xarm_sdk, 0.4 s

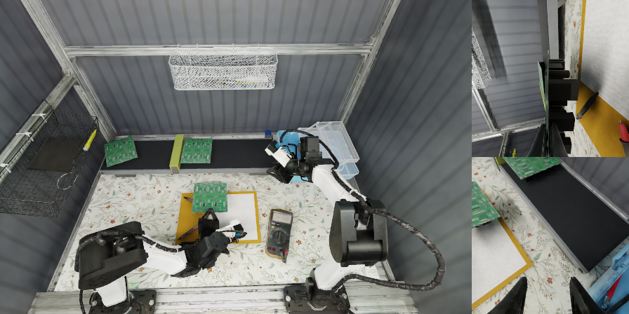R 413 -203 167, 49 59 -65, 79 -61 4, 41. L 266 35 106, 98 -1 -21, -21 6 -98, 2. Camera -118 -56 891, 63 -1 -78, -3 -100 -1
right.set_servo_cartesian([412.8, -203.5, 166.8, 176.4, -49.6, 54.9])
right.set_gripper_position(387)
left.set_servo_cartesian([265.9, 34.6, 106.1, -102.1, 3.4, -91.5])
left.set_gripper_position(23)

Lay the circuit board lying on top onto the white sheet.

right.set_servo_cartesian([407.9, -195.9, 170.8, 179.7, -49.6, 54.5])
right.set_gripper_position(392)
left.set_servo_cartesian([235.6, -31.6, 95.5, -100.9, -0.9, -91.9])
left.set_gripper_position(0)
